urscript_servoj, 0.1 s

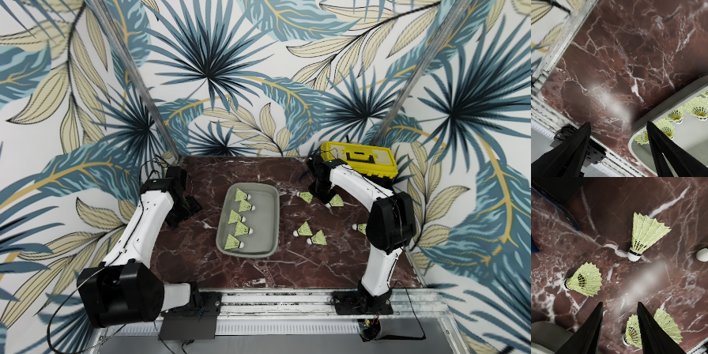R joints 19 114 95 -67 13 67, 385 -208 99, 11 -18 -98, -76 -65 3, 44. L joints 5 81 70 -72 -6 -39, 261 344 159, 12 11 -99, 70 -72 0, 74. Camera -43 58 798, 62 -2 -78, -1 -100 2
servoj([0.3309, 1.9959, 1.6498, -1.1624, 0.2217, 1.1771]) # right
rq_move(135) # right
servoj([0.0834, 1.4126, 1.2301, -1.2524, -0.0963, -0.6807]) # left
rq_move(57) # left

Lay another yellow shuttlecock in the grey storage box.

servoj([0.2825, 2.0033, 1.6575, -1.1794, 0.2901, 1.3148]) # right
rq_move(132) # right
rq_move(56) # left
